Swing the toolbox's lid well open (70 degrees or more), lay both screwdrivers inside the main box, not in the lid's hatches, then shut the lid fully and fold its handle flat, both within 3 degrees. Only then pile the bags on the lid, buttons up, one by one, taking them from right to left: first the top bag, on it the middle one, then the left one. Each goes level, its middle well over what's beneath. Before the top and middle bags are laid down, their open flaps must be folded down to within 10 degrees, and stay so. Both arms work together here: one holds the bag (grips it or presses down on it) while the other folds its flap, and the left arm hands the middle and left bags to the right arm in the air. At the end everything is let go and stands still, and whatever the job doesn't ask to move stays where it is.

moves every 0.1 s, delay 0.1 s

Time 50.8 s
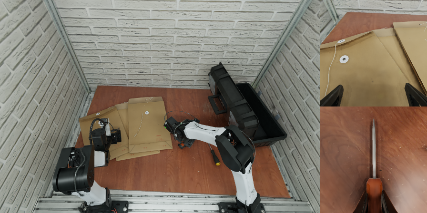C551 R543719373533586539576500436020 L431708381497546589600499504094

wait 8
R500484498500496500490
R500467498500493500490
R502444497501488499490
R504422498504485499490
R507407501507483500490
R505427503507487500490
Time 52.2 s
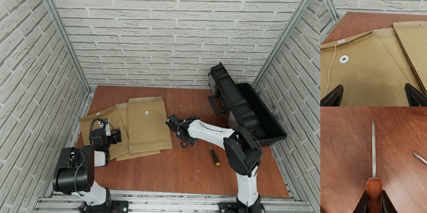C551 R544708371529587540583498444020 L431708381497546589600499504094

R507430503506487499490
R513432501505486497490
R517421501505484497490
R523410502508483499490
R518428502508488500490
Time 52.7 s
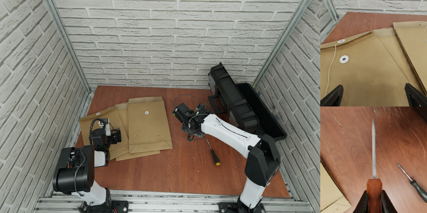C551 R547685372521585548592500460020 L431708381497546589600499504094

R521433500507488499490
R526437500506488497490
R533428503507487498490
R542420504509488499490
R531436500509490500490
